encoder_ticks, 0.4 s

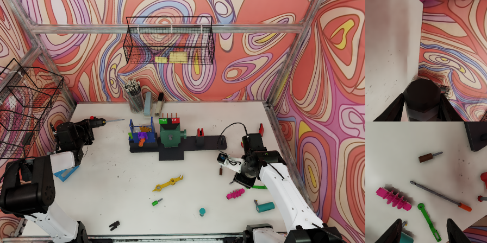R joints 4 66 50 -57 1 -60, 237 -291 116, 30 1 -95, 85 -45 26, 58. L joints 11 99 47 31 7 -91, 478 378 131, 93 6 -36, 35 9 93, 46. Camera -129 -56 880, 64 0 -77, -1 -100 0
2096,2798,2622,1396,2057,1367,58,2170,3171,2579,2403,2123,1011,46

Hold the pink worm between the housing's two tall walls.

2134,2887,2606,1324,2060,927,59,2224,3072,2416,2648,2203,1046,31
